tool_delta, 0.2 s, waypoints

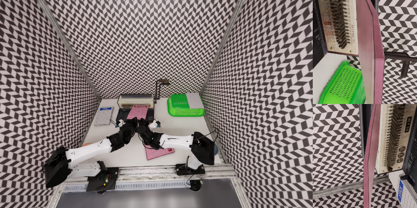R -107 657 414, -31 23 92, -1 97 -25, 2. L -157 660 426, 16 26 95, 1 -96 26, 2. Camera 883, 0 76 65, 100 0 0

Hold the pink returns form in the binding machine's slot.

R499502500499499499498 L500501502500501500498
